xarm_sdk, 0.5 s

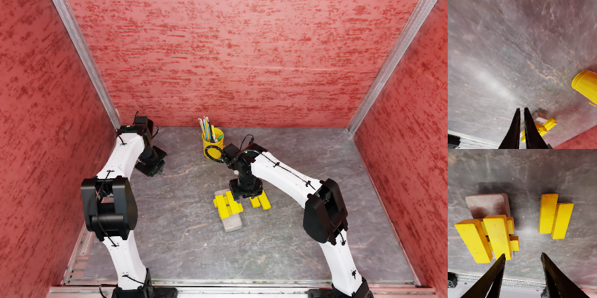R 317 -14 95, 0 -2 -100, 27 -96 2, 51. L 404 306 129, 13 -11 -99, 82 -55 17, 4. Camera -103 68 888, 63 -1 -78, 1 -100 1
right.set_servo_cartesian([317.1, -13.6, 95.1, 179.1, 0.5, 15.7])
right.set_gripper_position(482)
left.set_servo_cartesian([403.9, 305.9, 129.1, 170.2, 0.9, 56.0])
left.set_gripper_position(41)

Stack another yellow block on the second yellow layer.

right.set_servo_cartesian([322.8, -86.4, 96.1, 179.9, -14.6, 17.4])
right.set_gripper_position(488)
left.set_servo_cartesian([404.0, 305.8, 129.1, 170.2, 0.9, 55.9])
left.set_gripper_position(33)
